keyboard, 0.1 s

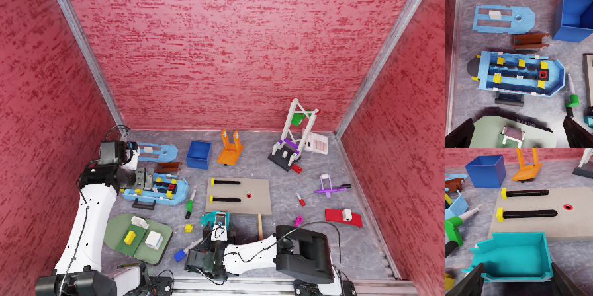R -6 829 321, 3 42 91, 100 4 -5, 70. L -289 669 426, 1 85 53, 100 0 -1, 97. Camera 898, 0 76 65, 100 -1 0

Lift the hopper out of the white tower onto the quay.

R> z21
